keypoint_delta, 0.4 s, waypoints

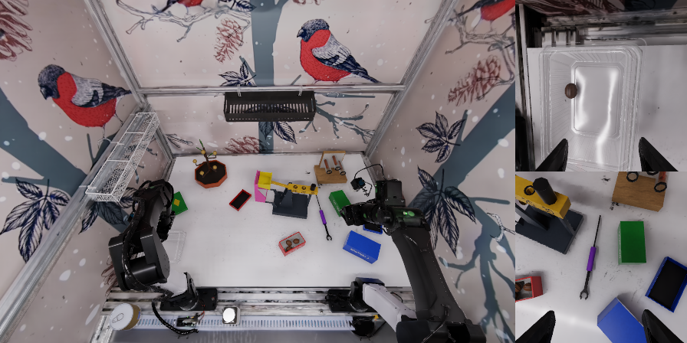R 330 684 373, -15 82 55, 97 0 26, 76. L -394 786 336, -31 94 -16, -2 16 99, 60. Camera 899, -2 77 64, 100 2 0

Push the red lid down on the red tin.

R500500500496500498504500501 L495496516492488533492514540
